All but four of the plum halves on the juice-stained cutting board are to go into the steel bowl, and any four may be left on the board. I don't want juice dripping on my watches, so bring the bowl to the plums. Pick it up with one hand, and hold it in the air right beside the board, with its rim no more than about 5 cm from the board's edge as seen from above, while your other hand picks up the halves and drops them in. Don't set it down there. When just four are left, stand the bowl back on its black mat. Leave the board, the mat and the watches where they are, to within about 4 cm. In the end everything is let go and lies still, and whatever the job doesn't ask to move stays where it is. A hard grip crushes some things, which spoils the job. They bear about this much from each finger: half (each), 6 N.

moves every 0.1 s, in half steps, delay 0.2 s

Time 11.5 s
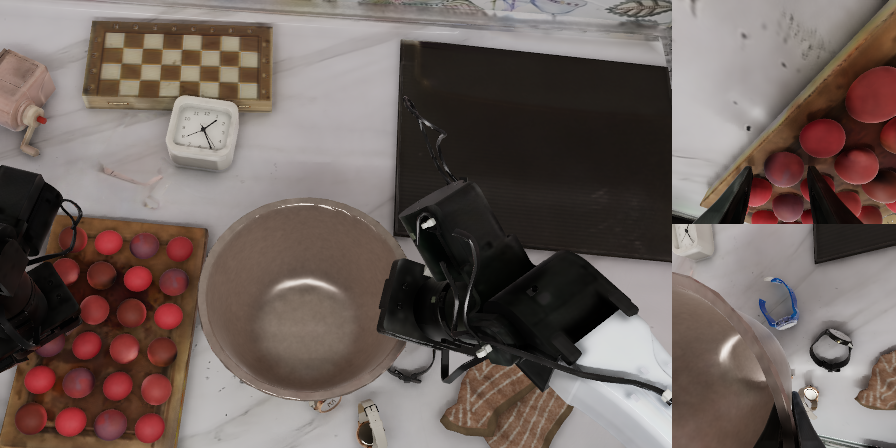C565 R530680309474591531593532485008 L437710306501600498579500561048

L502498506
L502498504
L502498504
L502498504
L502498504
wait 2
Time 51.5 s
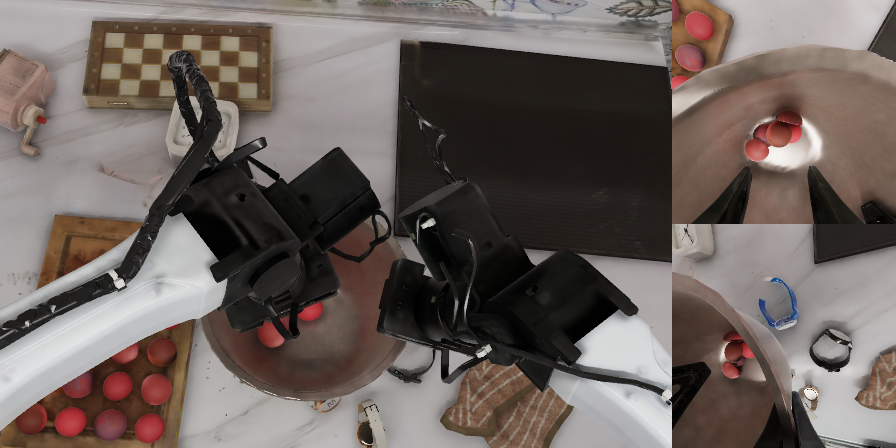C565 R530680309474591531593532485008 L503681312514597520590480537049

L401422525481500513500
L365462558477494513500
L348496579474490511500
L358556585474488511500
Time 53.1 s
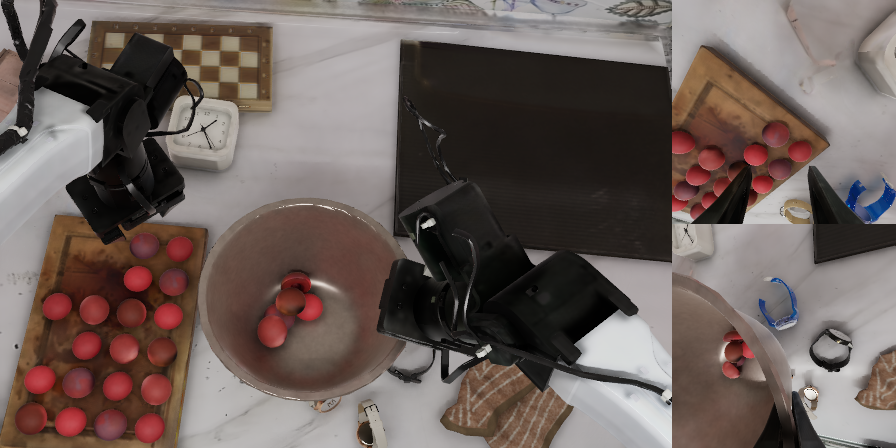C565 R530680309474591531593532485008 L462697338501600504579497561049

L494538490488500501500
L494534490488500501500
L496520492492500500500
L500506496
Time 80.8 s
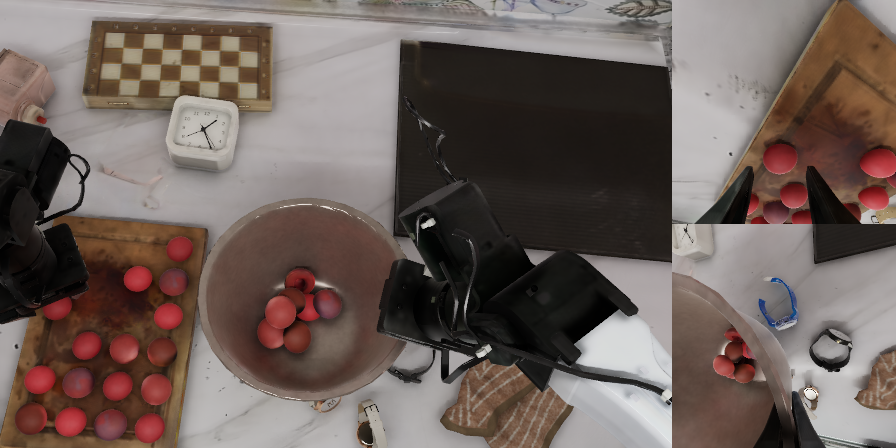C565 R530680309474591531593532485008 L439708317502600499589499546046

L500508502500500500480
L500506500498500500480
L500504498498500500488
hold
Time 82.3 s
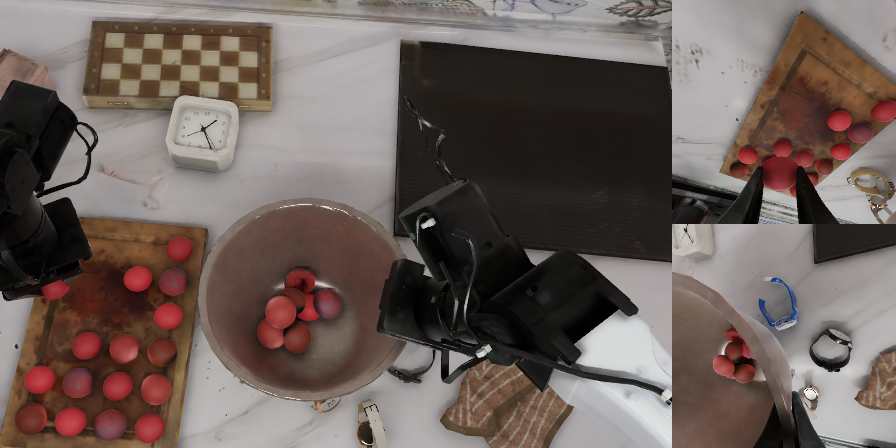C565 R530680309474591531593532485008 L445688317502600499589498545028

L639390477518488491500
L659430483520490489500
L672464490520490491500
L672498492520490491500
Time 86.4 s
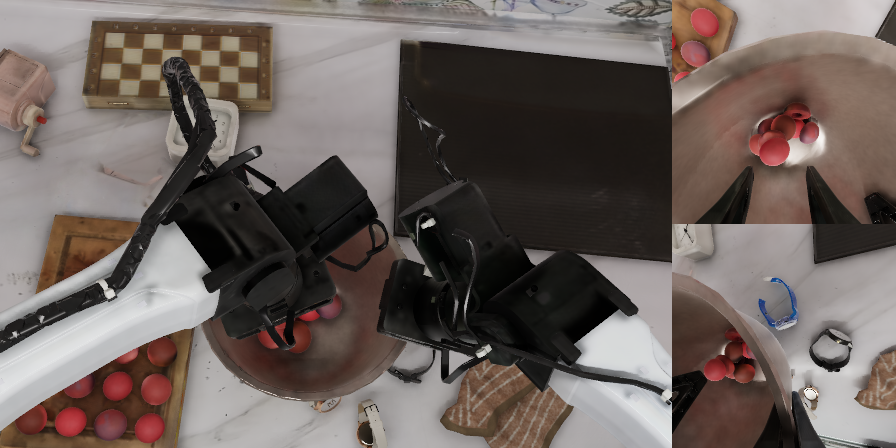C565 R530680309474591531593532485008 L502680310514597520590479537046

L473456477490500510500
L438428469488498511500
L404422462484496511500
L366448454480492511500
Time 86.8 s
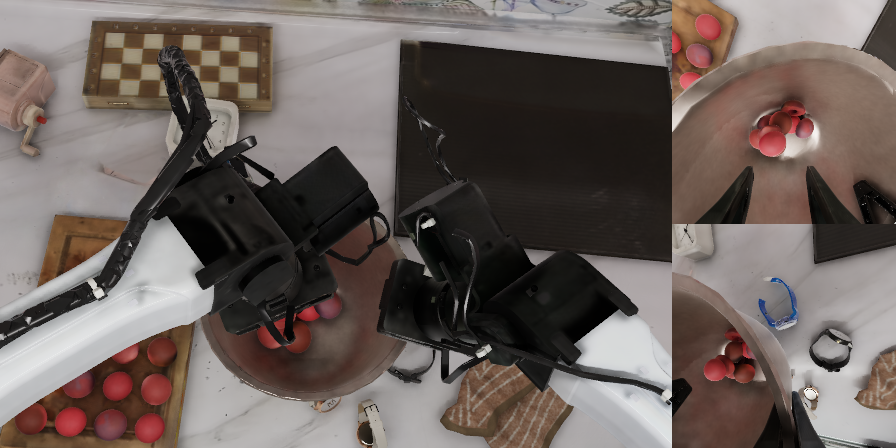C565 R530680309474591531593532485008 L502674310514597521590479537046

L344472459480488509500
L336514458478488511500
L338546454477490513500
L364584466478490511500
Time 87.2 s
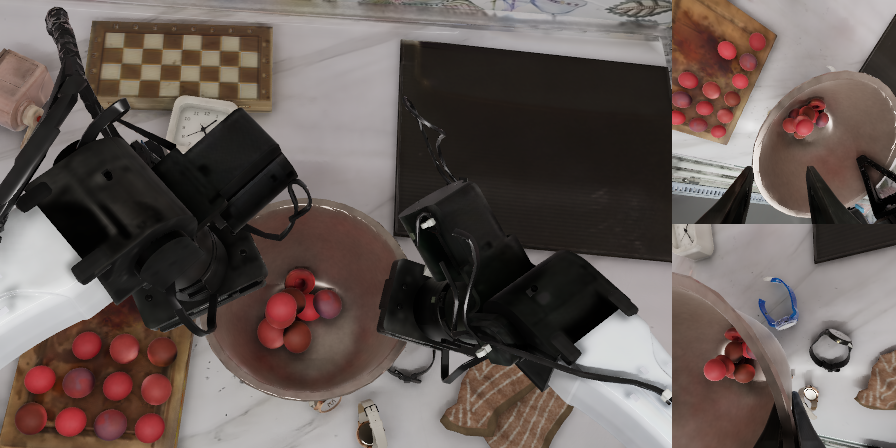C565 R530680309474591531593532485008 L484663306514597518588479544046

L385606479484490509500
L405632482482488509500
L417644486482488507500
L444636499488490505500
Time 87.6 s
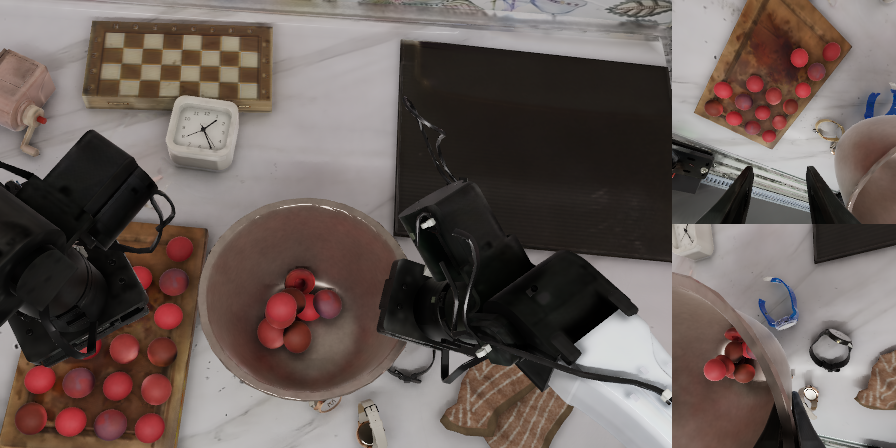C565 R530680309474591531593532485008 L462672300507599510584488553046

L465620512496492500500
L482588505496496500500
L483572487490498502500
L487550483488500505500
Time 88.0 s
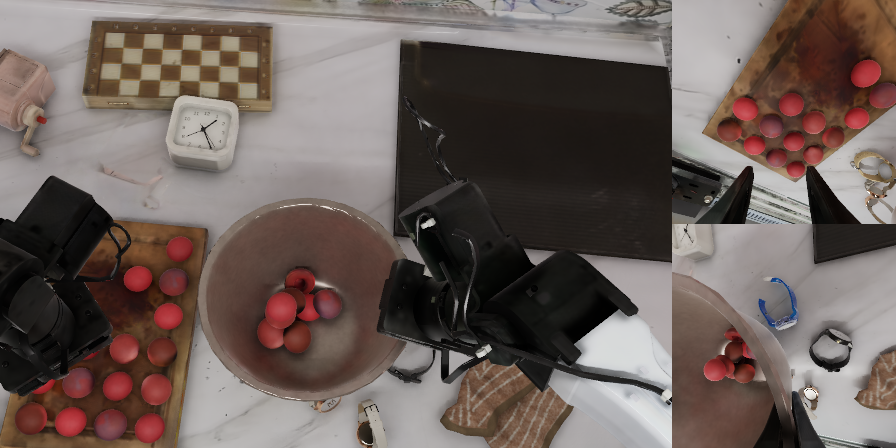C565 R530680309474591531593532485008 L450692298503600503580496560046

L489536482488500505500
L491524488490500502500
L491522486488500505500
L489524484488500505500
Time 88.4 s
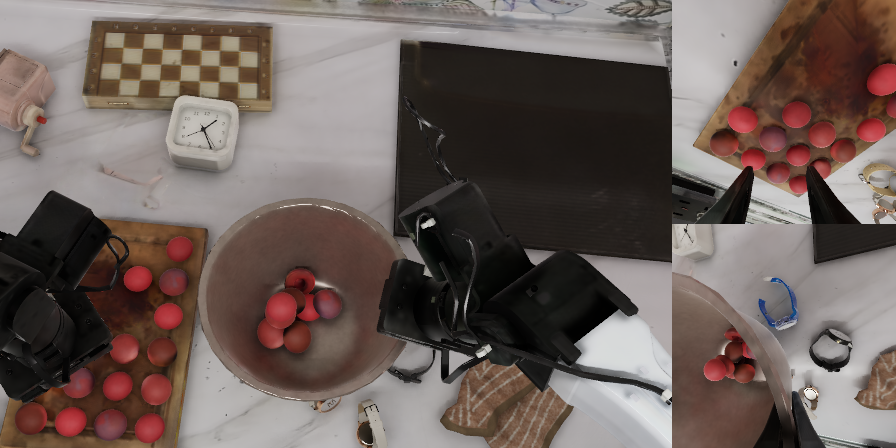C565 R530680309474591531593532485008 L449698298503600504580495560046

L489524484488498505500
L489520484490498504500
L494510490492500502500
L498504494
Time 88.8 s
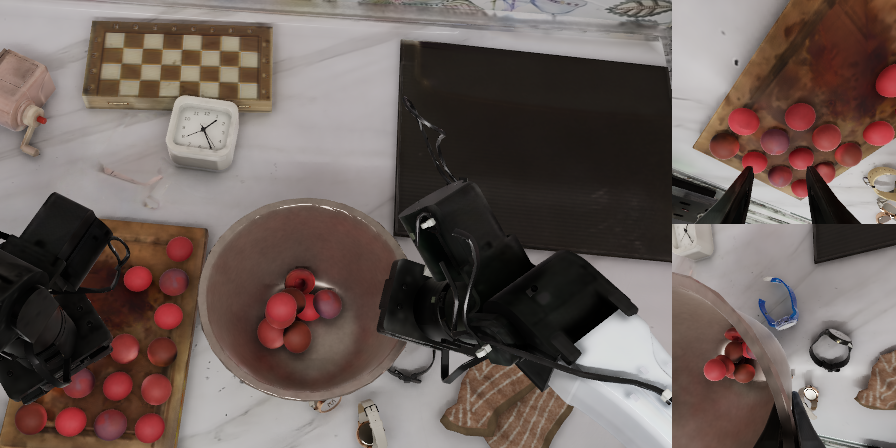C565 R530680309474591531593532485008 L448700297502600501579498561046

hold
hold
hold
hold
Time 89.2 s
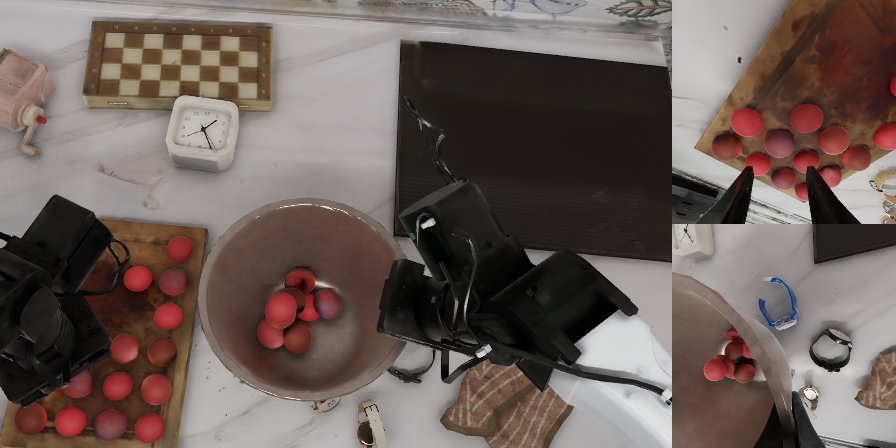C565 R530680309474591531593532485008 L448702296501600499579499561046

L502522508504500498500
L509544520510500496500
L505554514506500498500
L504548510504500498500
L504528510504500498500
L502516506504500498500
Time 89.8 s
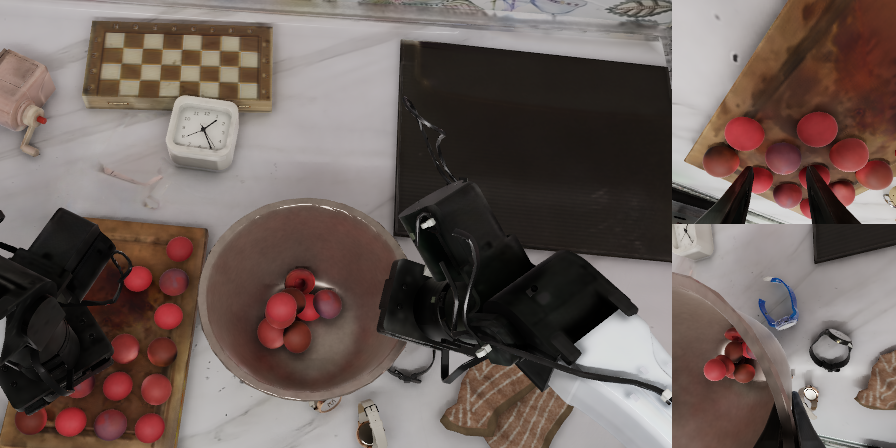C565 R530680309474591531593532485008 L447708295501600498580501561046

L502508506504500498483
L502504506504500500483
L502502506502500500490
L502502506
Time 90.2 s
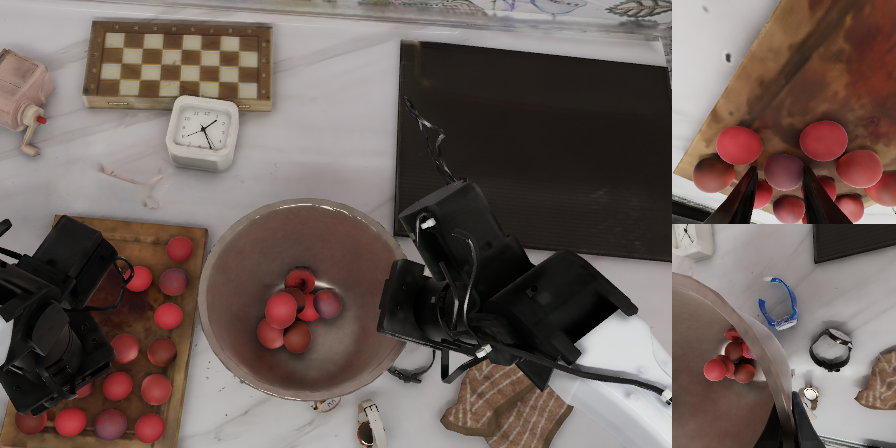C565 R530680309474591531593532485008 L447710295501600498580501561035

L502502506
L502502506
L498482496498500502500
L491464484492500504500
L495422480492500504500
L499386482494500504500
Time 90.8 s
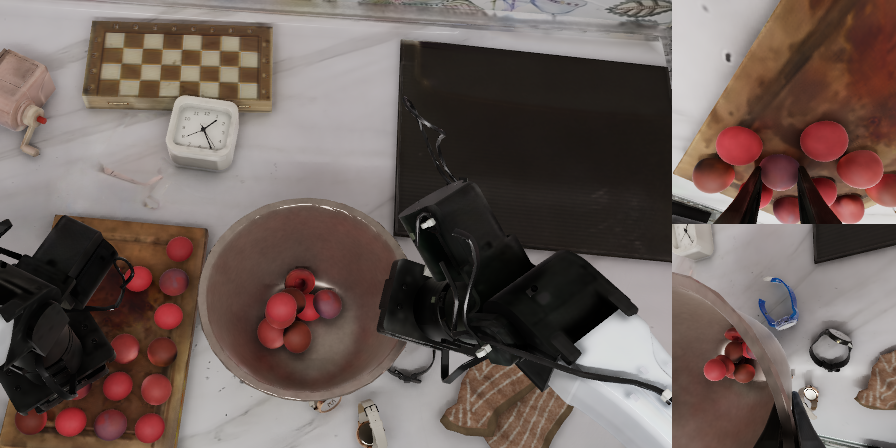C565 R530680309474591531593532485008 L447710295501600497580502561030

L524352491504504500500
L542338492508508498500
L560340493510512498500
L566346497512510497500
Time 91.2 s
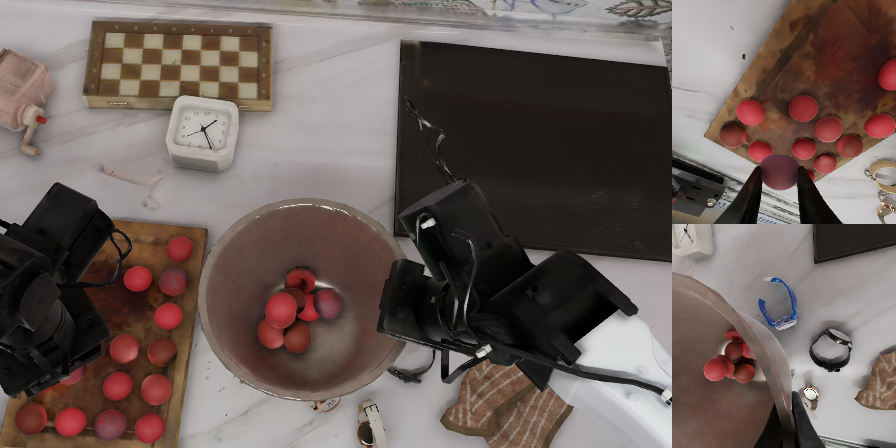C565 R530680309474591531593532485008 L450694297501600499581500559030

L592372506514508495500
L615400517516508495500
L641440527518508495500
L656466537522508493500
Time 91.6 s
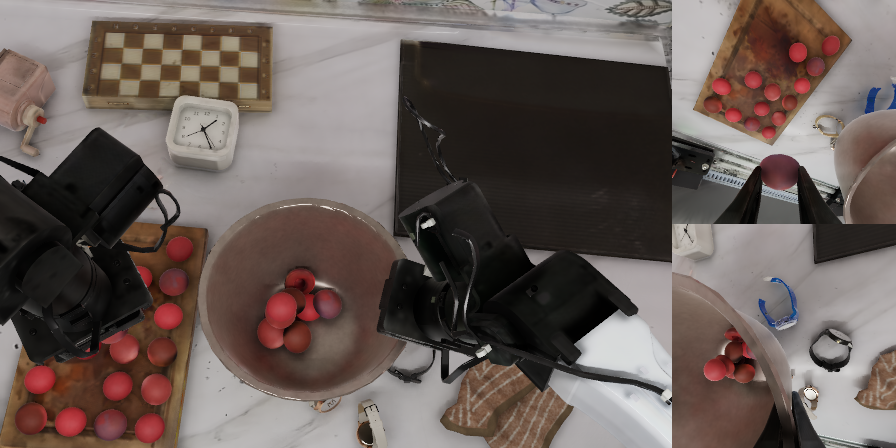C565 R530680309474591531593532485008 L466669300509599509586488550030

L660494539522508491500
L664510542525510487500
L626540538521504485500
L594560536519500483500
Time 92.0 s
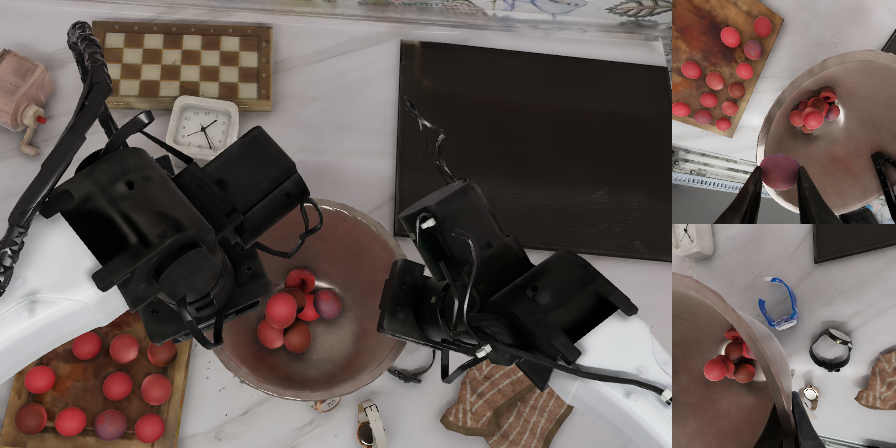C565 R530680309474591531593532485008 L491666303512598514590483540030

L539558518512498491500
L504554506504496502500
L500528504
L504510504
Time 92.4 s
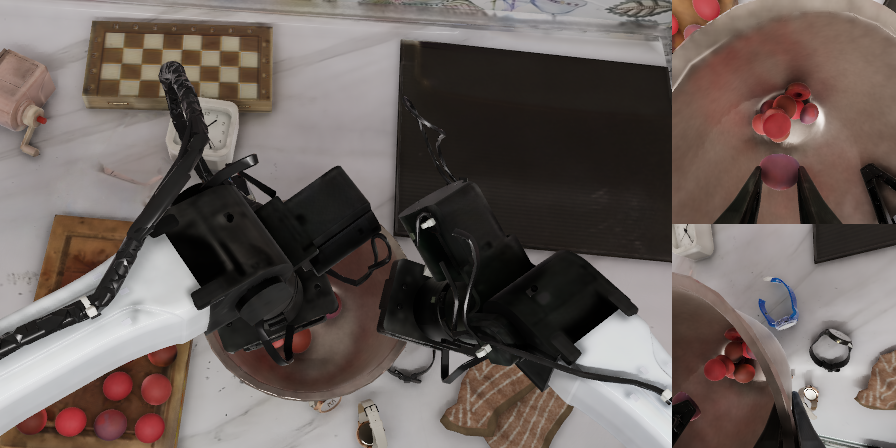C565 R530680309474591531593532485008 L502677305515597517591480536030

L508498506506498498500
L506498506506498500500
L504498506
L504498504
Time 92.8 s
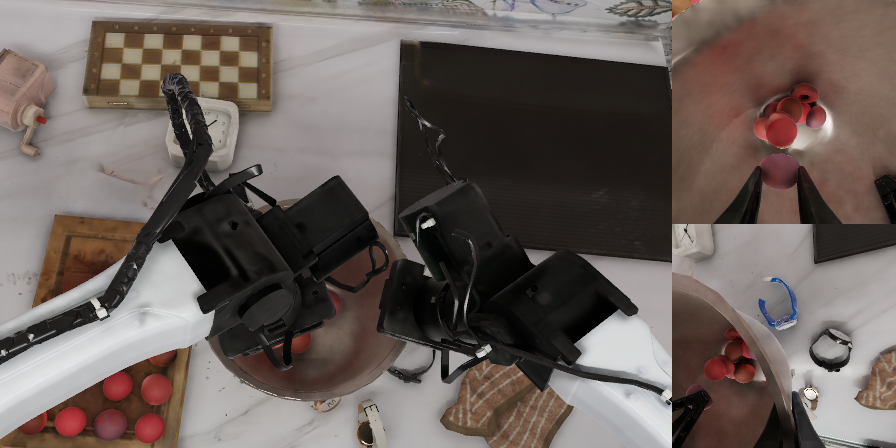C565 R530680309474591531593532485008 L502680305514597517591480537030

L502498504
L502498504
hold
hold
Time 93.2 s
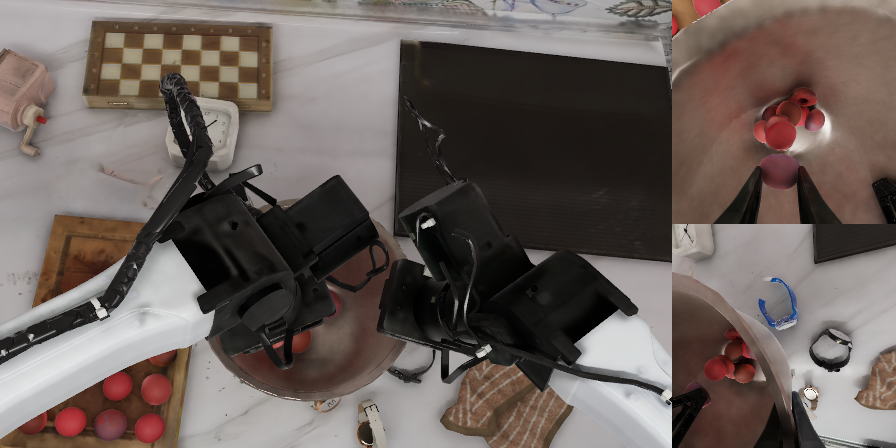C565 R530680309474591531593532485008 L502679306514597519590480538030

hold
hold
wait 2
L500500500500500498517
L502500500500500498516
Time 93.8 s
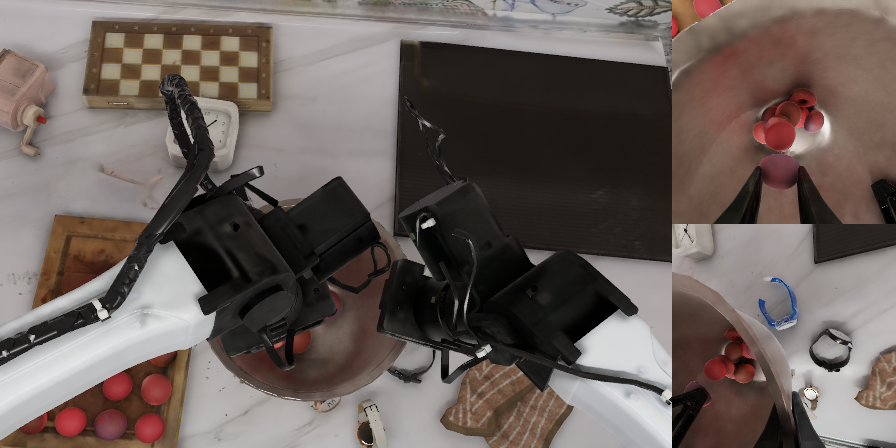C565 R530680309474591531593532485008 L502680306514597520590480538030

L500500500500500498510
hold
hold
hold
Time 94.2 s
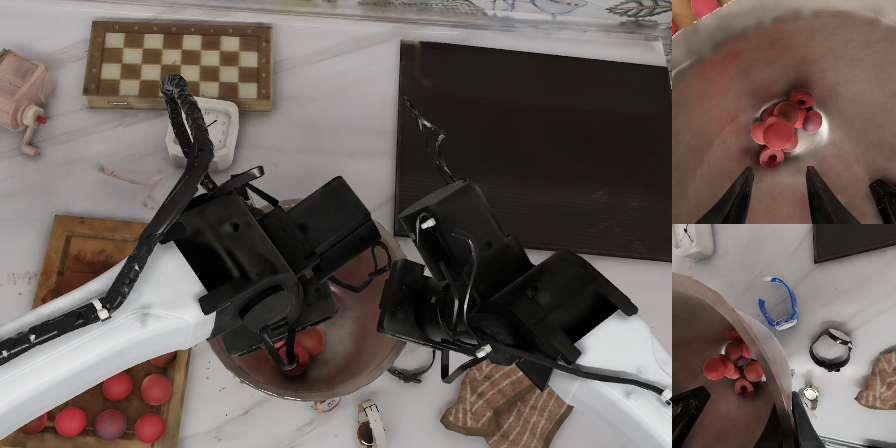C565 R530680309474591531593532485008 L503679306514597520590479538046

L483474489494500506500
L469446479490502510500
L431418475488504511500
L397410471488506507500
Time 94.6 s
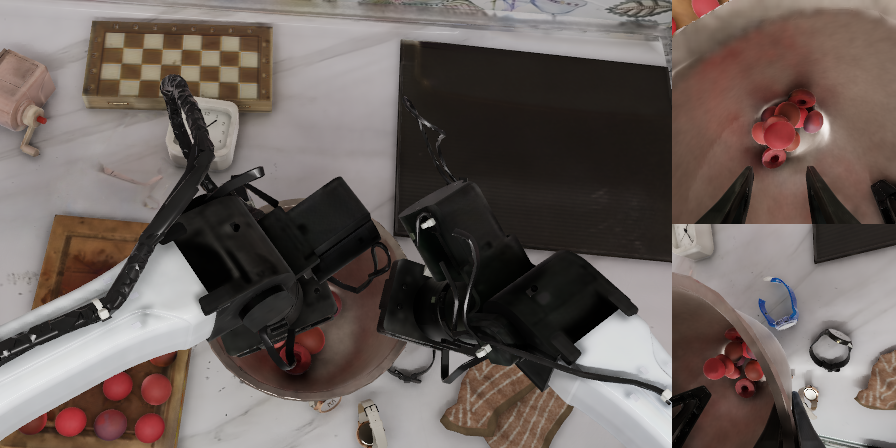C565 R530680309474591531593532485008 L502679306513597519590480538046

L350436467484506507500
L324450468486506505500
L316486465484506507500
L322512464484510509500
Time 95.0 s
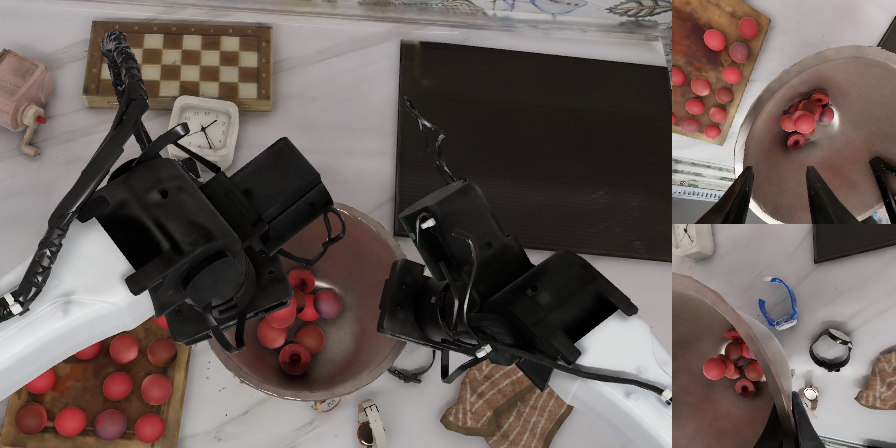C565 R530680309474591531593532485008 L488668304511598516591483539046

L345552475486510507500
L363576490492510504500
L383606489492508504500
L398622493492508504500
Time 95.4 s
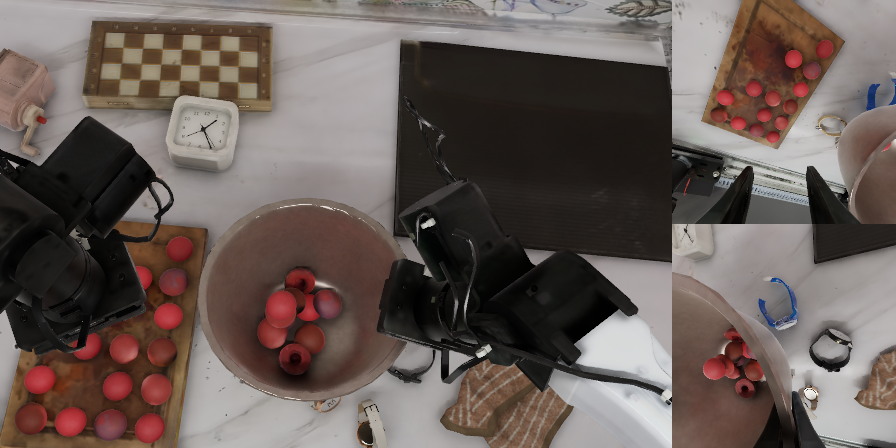C565 R530680309474591531593532485008 L458672301506599509590491544046

L426614507500506500500
L451600526510504498500
L477570519508502496500
L486552499500502498500
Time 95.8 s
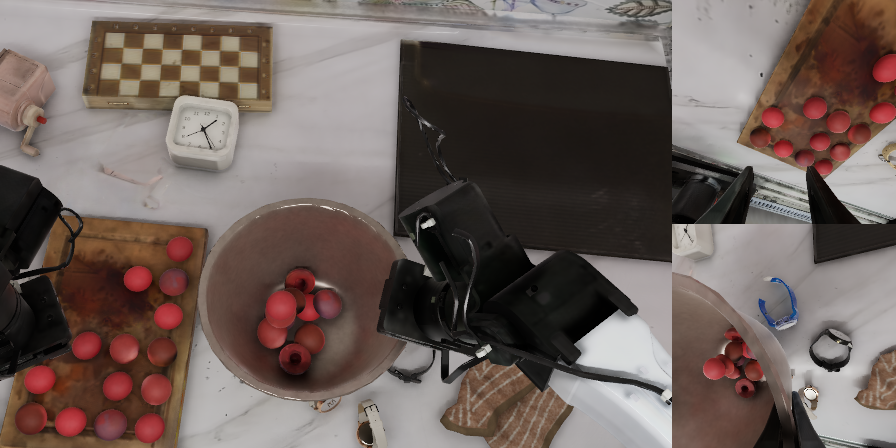C565 R530680309474591531593532485008 L440693296501600499589500546046

L494528496
L496514496
L498504502
hold
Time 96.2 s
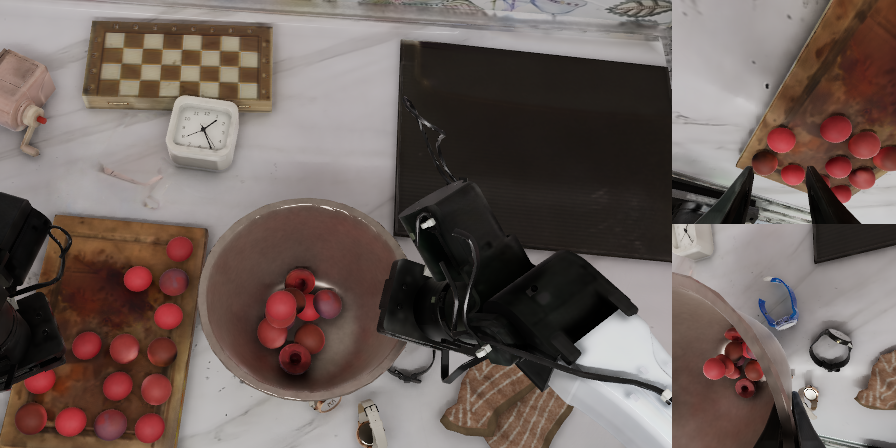C565 R530680309474591531593532485008 L437701296501600499589500546046

hold
hold
hold
hold
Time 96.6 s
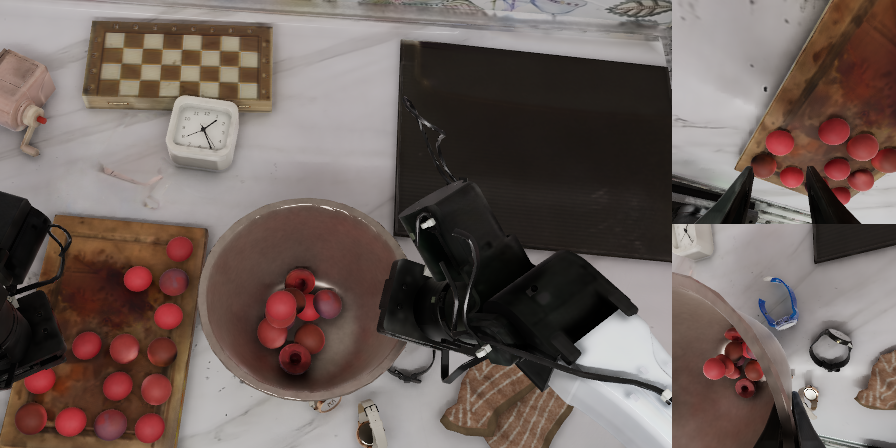C565 R530680309474591531593532485008 L437701297501600500589499546046

hold
hold
L504522508504498498500
L507544520508498498500
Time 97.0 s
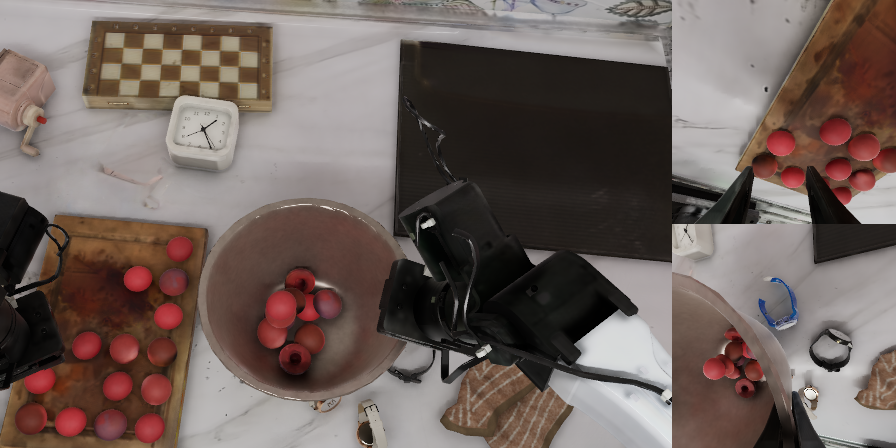C565 R530680309474591531593532485008 L437701297501600499589499546046

L505552514506498498500
L505546512504500500500
L502524508
L502512504502498500500
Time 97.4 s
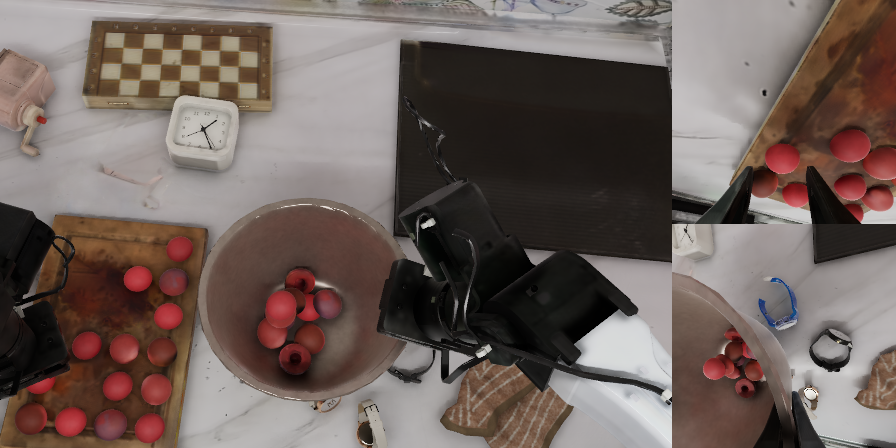C565 R530680309474591531593532485008 L437708296501600498589500546046

L502504504502498500480
L502500506502498500480
L502500506502500500488
L502498504
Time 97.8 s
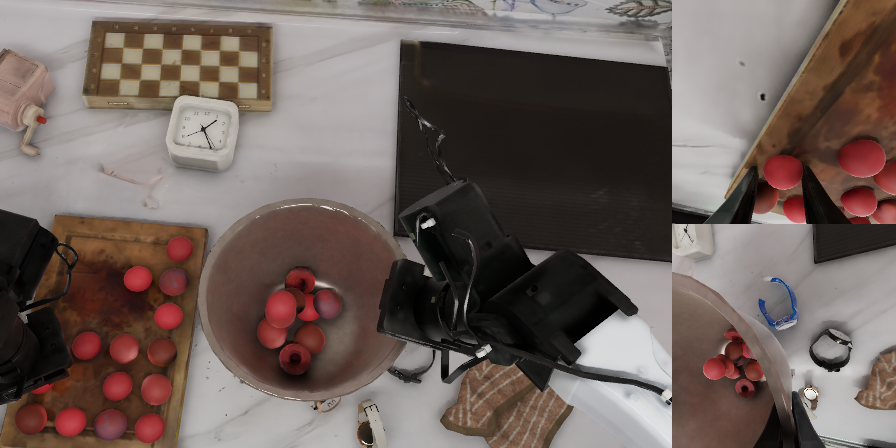C565 R530680309474591531593532485008 L437711296501600498589500546033

L502498504
L502498504
L498478492496498502500
L495458478490498502500
L501414476490498502500
L509376480492496502500
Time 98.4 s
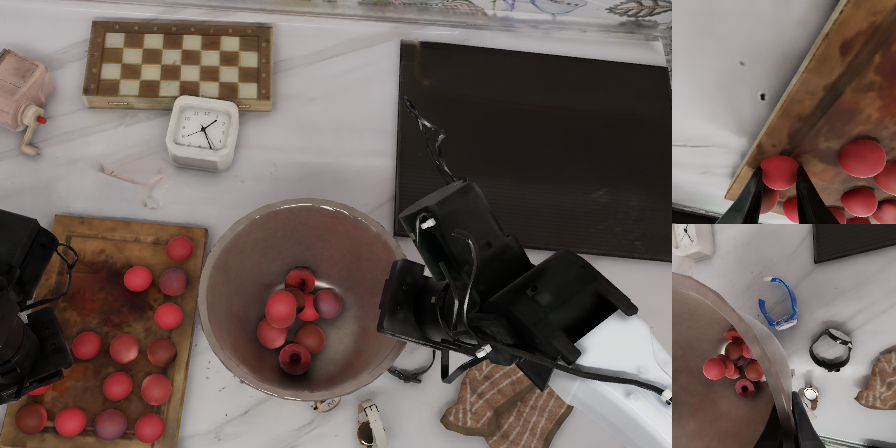C565 R530680309474591531593532485008 L437710295501600496589501546028

L540346490502498498500
L566336491506500498500
L588342492508502496500
L594346496510500496500
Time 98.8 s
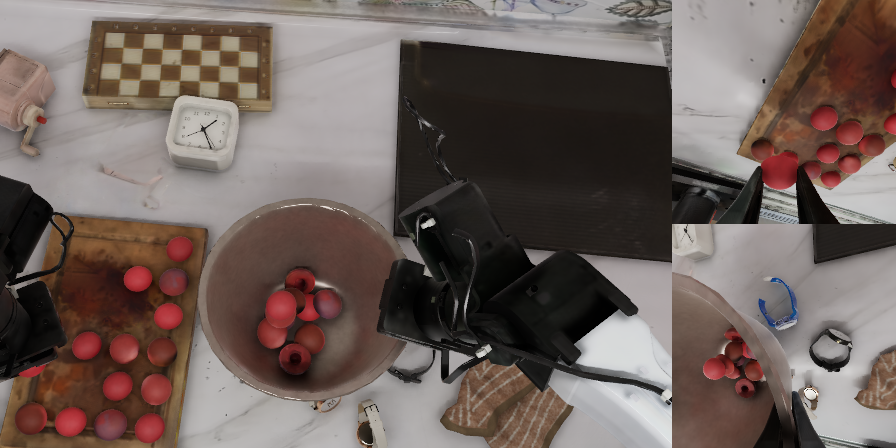C565 R530680309474591531593532485008 L441693297502600499589499545028

L619376508512496493500
L641406519514496491500
L661448526516498491500
L672470534520498491500
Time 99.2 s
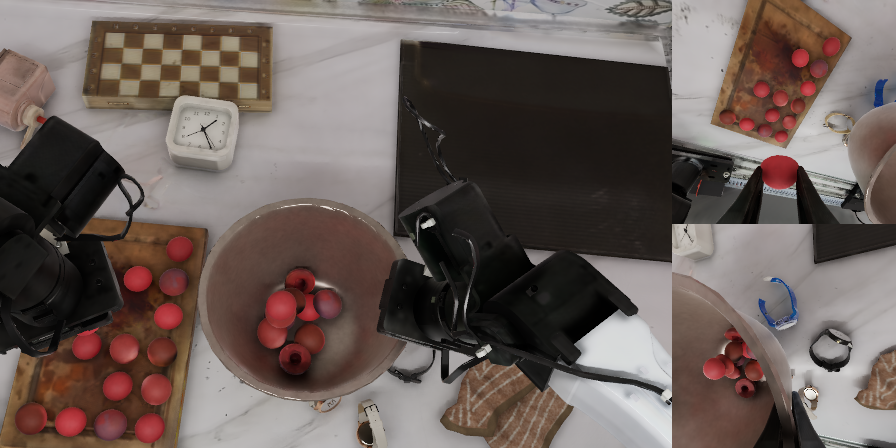C565 R530680309474591531593532485008 L457670300508599509591489539028

L674494538524500489500
L680504542525502487500
L640536540523500485500
L606558539521498483500
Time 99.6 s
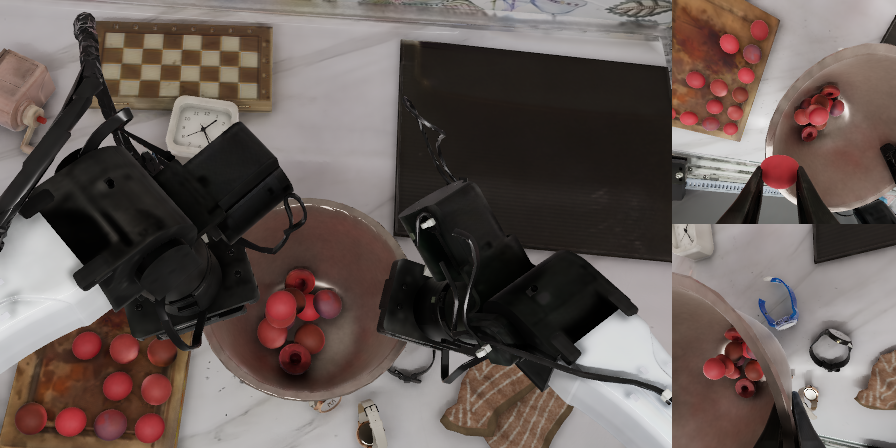C565 R530680309474591531593532485008 L489666303513598514593483532028

L543564520512496493500
L504558508504496504500
L500532504
L502512506
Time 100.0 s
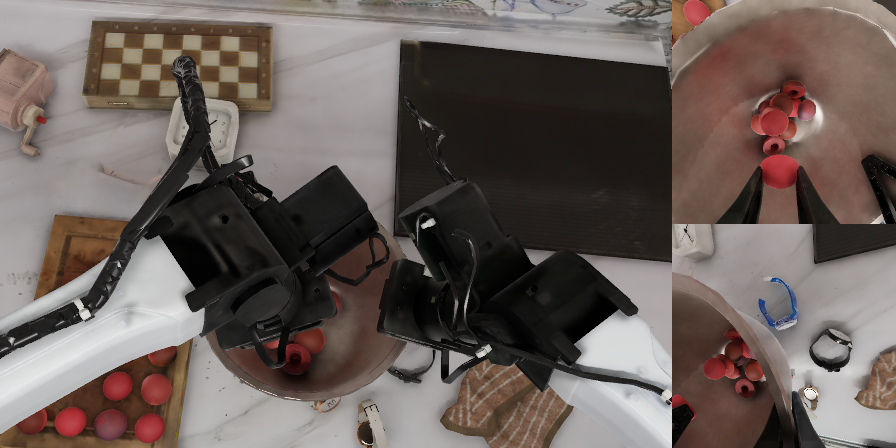C565 R530680309474591531593532485008 L503676305517597518594479528028

L506500508506498500500
L504500508506498500500
L502500508
L502500506
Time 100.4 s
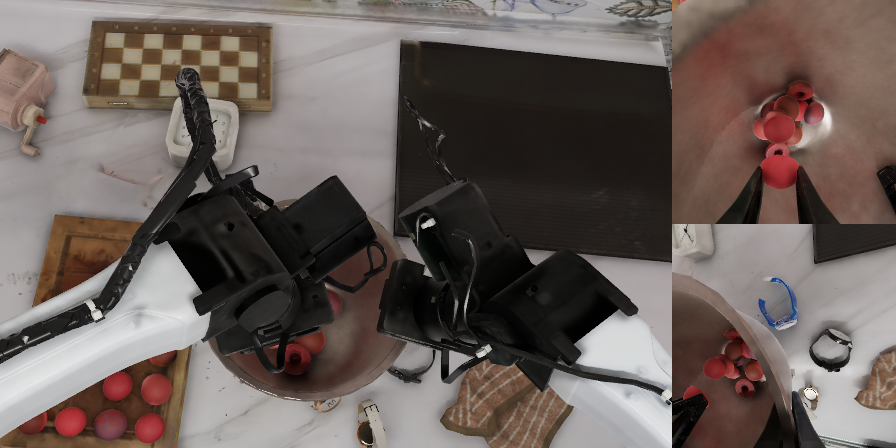C565 R530680309474591531593532485008 L502679305516597517594480529028

L502500504
hold
hold
hold
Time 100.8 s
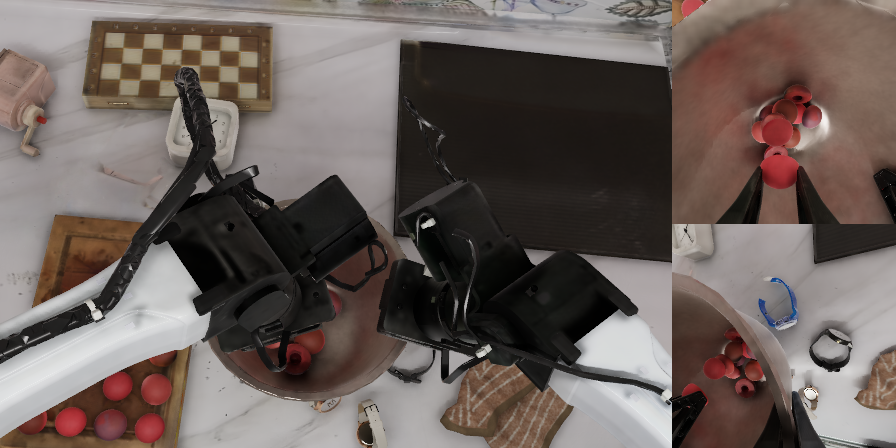C565 R530680309474591531593532485008 L502679306515597519593479529028

hold
hold
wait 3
L500500500500500500519
L500500500500500500519
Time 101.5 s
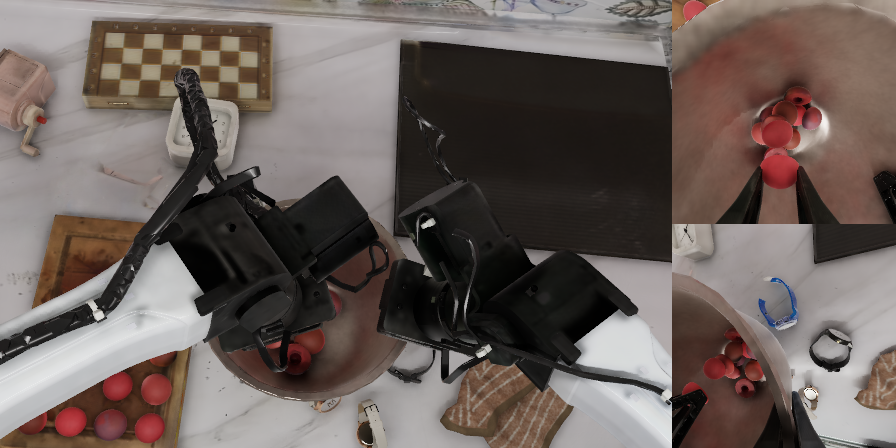C565 R530680309474591531593532485008 L502679306515597520593479530028

L500500500500500500512
hold
hold
hold
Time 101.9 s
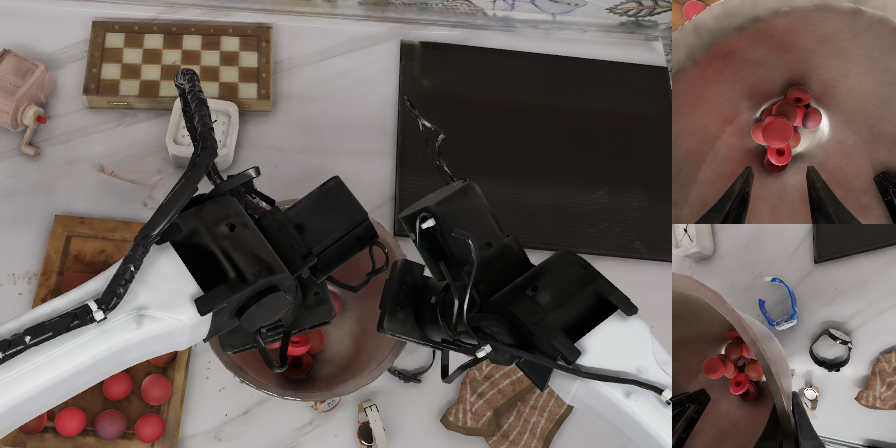C565 R530680309474591531593532485008 L502679306515597520593479530046

L484474493494502506500
L469450485491502512500
L441424517487504513500
L414414546482506511500
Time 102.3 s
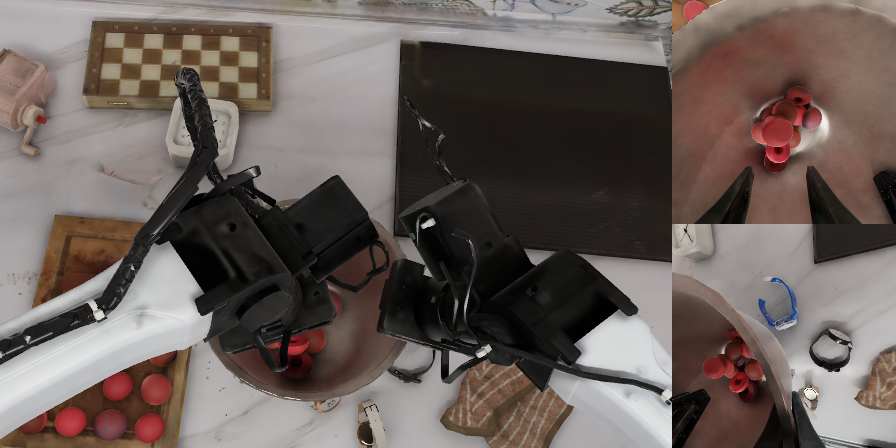C565 R530680309474591531593532485008 L502678306514597519593480530046

L380444588478502511500
L365478606474498511500
L377532610476496511500
L401564611482496507500
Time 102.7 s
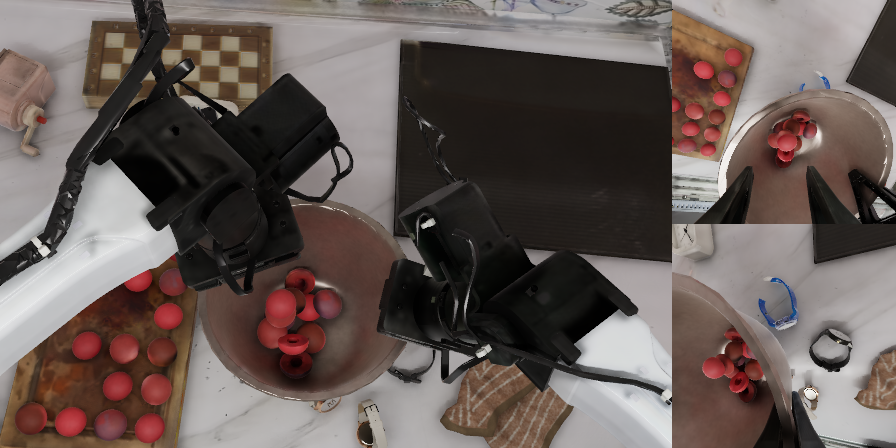C565 R530680309474591531593532485008 L491666318512598517593483534046

L436610577484494505500
L464638552486490503500
L490640533490492498500
L503630532496494496500
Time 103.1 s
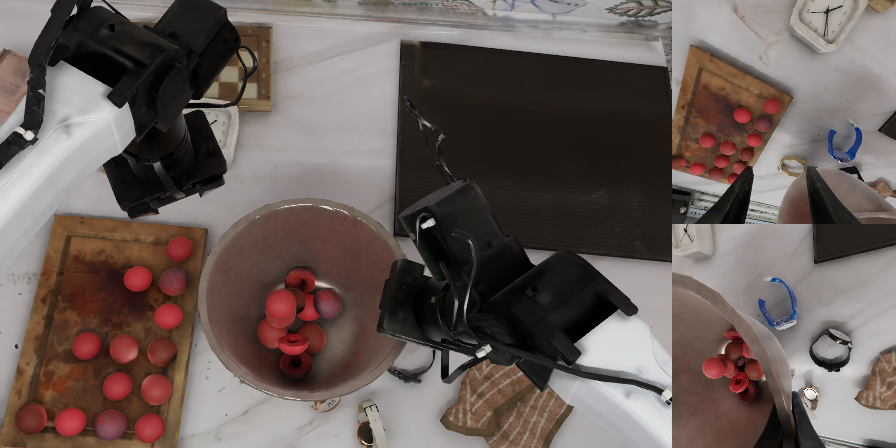C565 R530680309474591531593532485008 L473679335503600507590494544046

L505592518496496496500
L494560500494496498500
L494526496496496496500
L494510496496496496500
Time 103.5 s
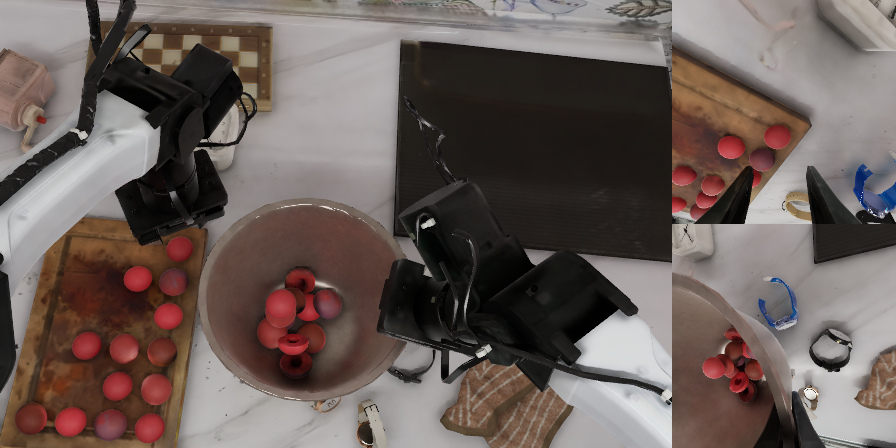C565 R530680309474591531593532485008 L472700336499600500589501545046

L496500500498496496500
L496498500
L496498500498496496500
L494498498498498496500
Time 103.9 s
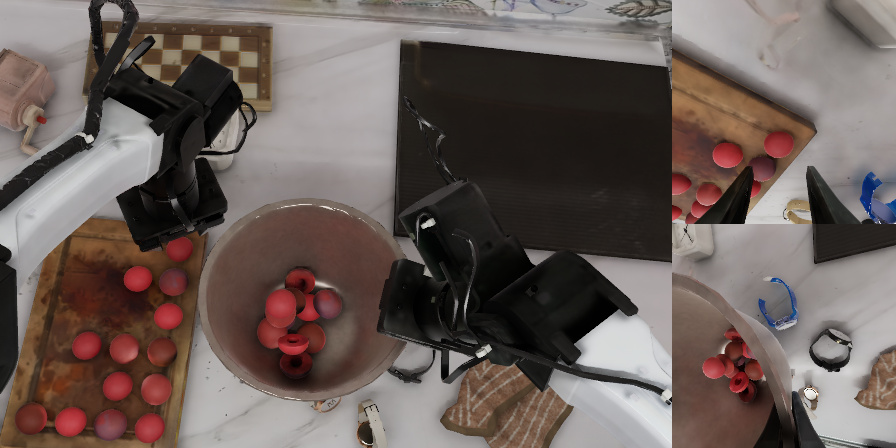C565 R530680309474591531593532485008 L472703336499600499589501545046

L496498498
L496498498
L500494498
L500496498
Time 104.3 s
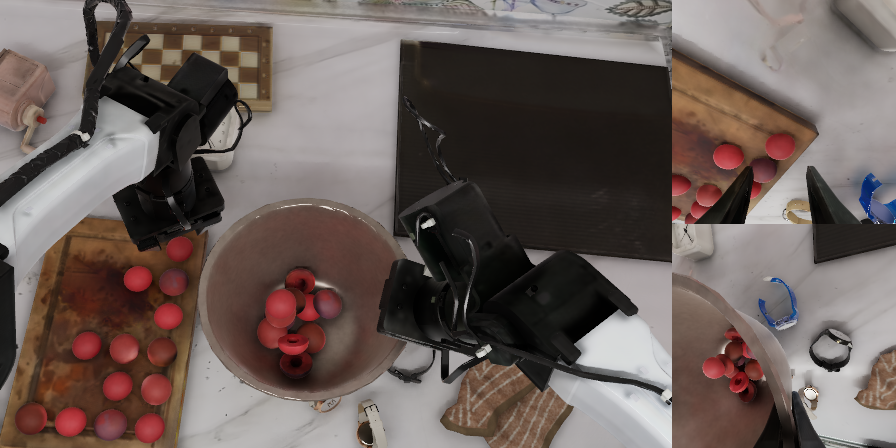C565 R530680309474591531593532485008 L472703336500600499589501546046

L500496498
L500496498
L500496498
L500496500
L500496500
L500494500
L500494500
L500494500
L500494500
L500496500
L500496500
L500496500
L500496500
L500496500
L500496500
L504516508504500498500
L509536516506500496500
L506548510504500498500
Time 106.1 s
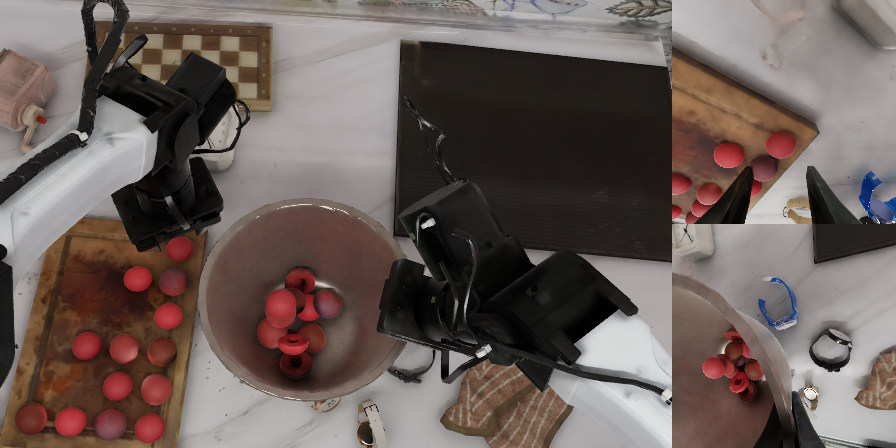C565 R530680309474591531593532485008 L472703336501600498589500546046

L502550506502500500500
L500540502498500500500
L500534500
L502528502
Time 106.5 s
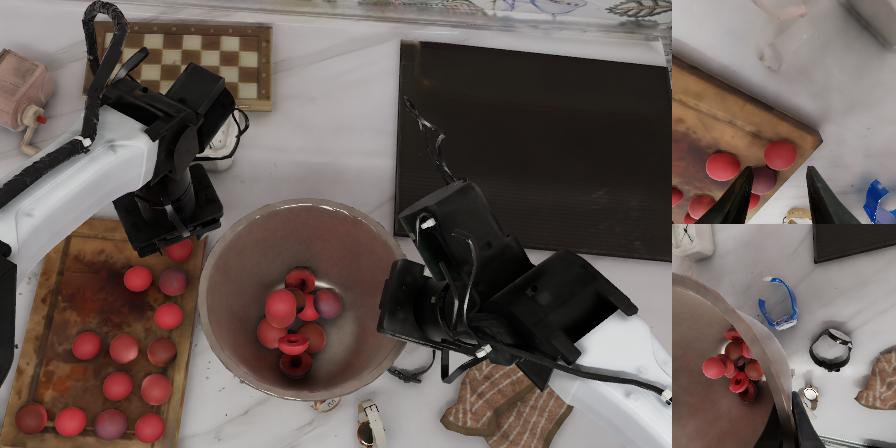C565 R530680309474591531593532485008 L471706336501600499589499546046

L500528500
L502524502
L502524502
L502522502
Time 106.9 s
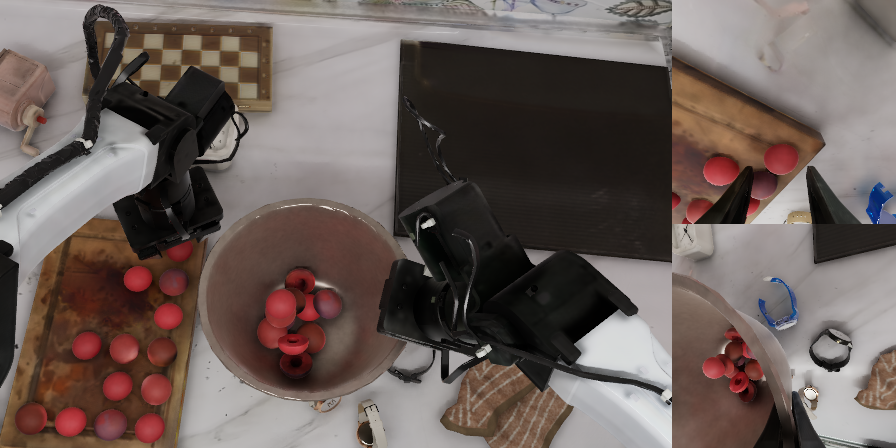C565 R530680309474591531593532485008 L471707336501600499589499546046

L502522502
L500522500
L500522498
L500520496
L500512498
